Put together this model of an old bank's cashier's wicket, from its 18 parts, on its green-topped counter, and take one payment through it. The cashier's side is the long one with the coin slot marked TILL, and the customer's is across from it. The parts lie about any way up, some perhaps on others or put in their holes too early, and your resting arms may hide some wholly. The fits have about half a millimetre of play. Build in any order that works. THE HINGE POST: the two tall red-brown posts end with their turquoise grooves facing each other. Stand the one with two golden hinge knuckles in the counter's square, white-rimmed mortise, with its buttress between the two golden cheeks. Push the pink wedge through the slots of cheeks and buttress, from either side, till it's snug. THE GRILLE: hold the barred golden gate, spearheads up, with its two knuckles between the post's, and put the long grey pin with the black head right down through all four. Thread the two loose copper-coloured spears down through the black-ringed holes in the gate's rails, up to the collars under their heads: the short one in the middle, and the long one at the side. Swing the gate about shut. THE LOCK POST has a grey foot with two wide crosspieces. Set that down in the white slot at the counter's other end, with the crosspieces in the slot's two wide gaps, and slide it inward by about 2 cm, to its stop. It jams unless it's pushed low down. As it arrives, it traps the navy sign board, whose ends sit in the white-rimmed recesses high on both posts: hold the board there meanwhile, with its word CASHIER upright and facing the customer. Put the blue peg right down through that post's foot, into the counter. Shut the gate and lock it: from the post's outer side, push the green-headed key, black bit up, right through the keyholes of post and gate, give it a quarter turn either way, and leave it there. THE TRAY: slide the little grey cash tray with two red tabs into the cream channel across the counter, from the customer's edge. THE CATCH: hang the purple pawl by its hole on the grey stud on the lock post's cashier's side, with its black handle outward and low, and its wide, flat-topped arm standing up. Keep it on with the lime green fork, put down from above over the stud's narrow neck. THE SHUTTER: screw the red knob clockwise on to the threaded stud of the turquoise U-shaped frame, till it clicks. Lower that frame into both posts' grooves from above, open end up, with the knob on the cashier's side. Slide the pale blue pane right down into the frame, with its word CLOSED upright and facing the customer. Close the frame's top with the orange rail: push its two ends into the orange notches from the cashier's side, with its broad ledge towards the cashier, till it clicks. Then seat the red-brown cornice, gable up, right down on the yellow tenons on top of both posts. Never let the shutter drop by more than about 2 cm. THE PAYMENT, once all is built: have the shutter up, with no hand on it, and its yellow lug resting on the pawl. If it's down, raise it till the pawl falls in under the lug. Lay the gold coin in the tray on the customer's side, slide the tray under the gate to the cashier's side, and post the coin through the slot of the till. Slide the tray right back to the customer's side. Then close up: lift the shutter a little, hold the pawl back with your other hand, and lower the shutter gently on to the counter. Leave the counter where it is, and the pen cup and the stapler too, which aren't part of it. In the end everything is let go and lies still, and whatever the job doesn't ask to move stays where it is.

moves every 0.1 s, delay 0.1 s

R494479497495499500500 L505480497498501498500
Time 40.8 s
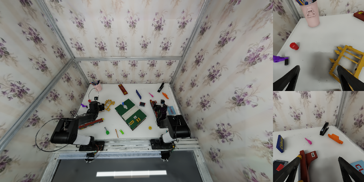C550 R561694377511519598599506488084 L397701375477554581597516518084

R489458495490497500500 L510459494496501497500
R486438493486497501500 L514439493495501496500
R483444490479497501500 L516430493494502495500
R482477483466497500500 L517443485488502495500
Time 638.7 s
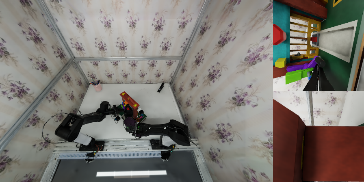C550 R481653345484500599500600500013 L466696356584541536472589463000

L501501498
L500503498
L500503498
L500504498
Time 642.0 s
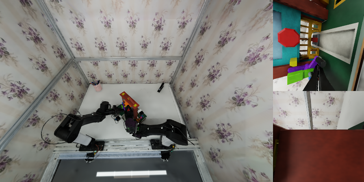C550 R482659345485499599498600500013 L466696356583542536472588462000

R499526500
R499526500
R499526500
R499526500
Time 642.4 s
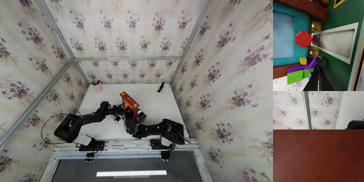C550 R482664345485499599498600500013 L466696356583542536472588462000

R499525499
R499524499
R500522499
R500519499
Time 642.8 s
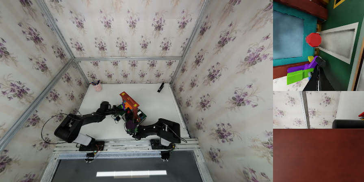C550 R481669346485499599498600500013 L466696356583542536472588462000

R500517499
R500517498
R500518498
R500518498
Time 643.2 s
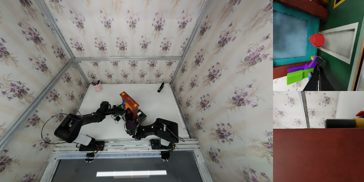C550 R481671346485499599497600501013 L466696356583542536472588462000

R500518498
R500518498
R501516498
R501514498
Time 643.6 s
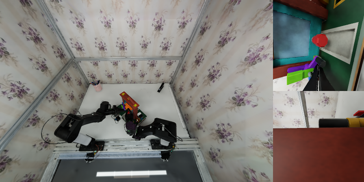C550 R481673346485499599497600501013 L466696356583542536472588462000

R501512498
R501512498
R501512498
R501512498
R501511499
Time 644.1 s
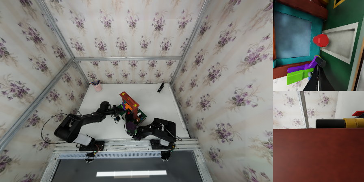C550 R481674346485499599498600501013 L466696356583542536472588462000

R500508499
R500503500
hold
hold
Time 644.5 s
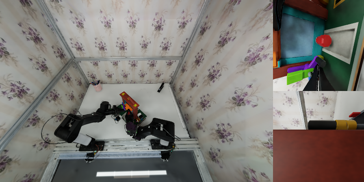C550 R482676346485499599499600500013 L466696356583542536472588462000

hold
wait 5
R500501500500500500511 L497503502
R500501500500500500511 L494505505501501501500
R500501500500500500507 L493506507
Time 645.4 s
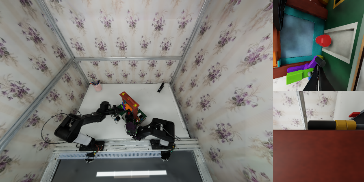C550 R482676346485500599499600500020 L466697355584543535472587461000

L492500512504499500500
R502499492 L489490519508497499500
R504499484 L487485522510496499500
R504498477500500501526 L481478517510496499500
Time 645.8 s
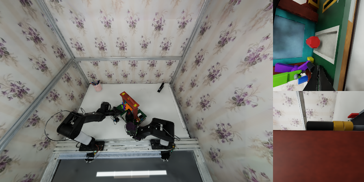C550 R482678344485500599501600500024 L464702353584545528469585456000

R503494474500500504526 L477473511510496499500
R503487478500501505514 L477467507510496499540
R503484482500501505500 L480465504511496500540
R503484486500502504500 L484470502509497500535
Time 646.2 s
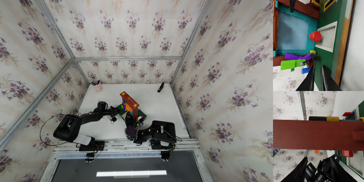C550 R482677337484500599501600500049 L459697353585544530471586457027

R502488491500501504500 L488480504507497501511
R501489493500501503500 L489483505507496501505
R500488493500501504500 L490482507507496501500
R499487492500500504500 L490479509509495501500
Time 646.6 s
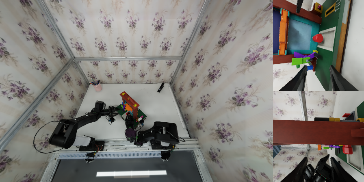C550 R483676335485500599502600500049 L456694350585544529471585457049

R498486492500500505500 L490478510509495501500
R497485492500500505500 L491478510509496501500
R497485492500500505500 L491478510509496501500
R496485493500500505500 L491477512510496501500
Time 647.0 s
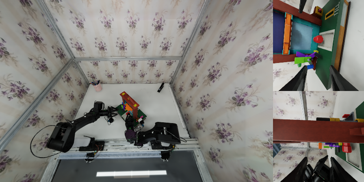C550 R483675333485500599503600500049 L455692348585544528471585456049

R497486495500500506500 L493478514511495501500
R497487497500500506500 L494479516511495501500
R497488497500499506500 L495480518511495501500
R497488497500499506500 L495481518511495501500
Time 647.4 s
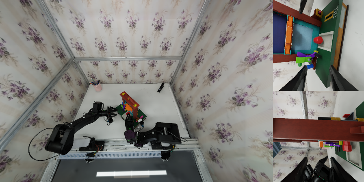C550 R483674332486500599503600501049 L454691347585544528471585456049

R497488497500499506500 L495481518511495501500
R497489498500499505500 L495480518511495501500
R498493499499500503500 L495482518511495501500
R499498500 L496486516509496501500
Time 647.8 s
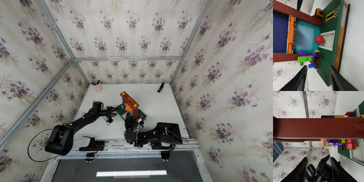C550 R482671331485499599497600500049 L454688348585543531471587460049

L497494510505497501500
R500503500 L498499505
L499500502
hold
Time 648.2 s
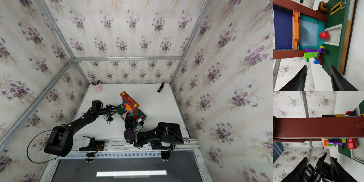C550 R482671331485500599497600500049 L453686351584542535471588463049

hold
hold
hold
hold
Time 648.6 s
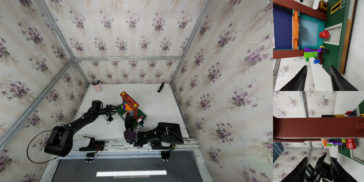C550 R482671331485500599498600500049 L453687351583542536471588463049

hold
hold
hold
hold
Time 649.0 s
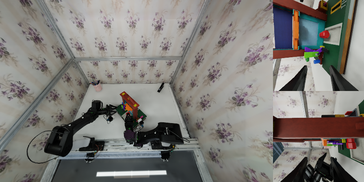C550 R482671331485500599498600500049 L453686351583542536471588463049

hold
hold
hold
hold
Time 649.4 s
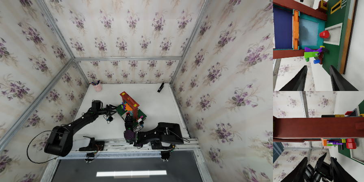C550 R482671331485500599498600500049 L453686351583542536471588463049

hold
hold
hold
hold
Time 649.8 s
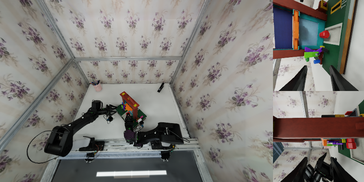C550 R482671331485500599498600500049 L453686351583542536471588463049

done
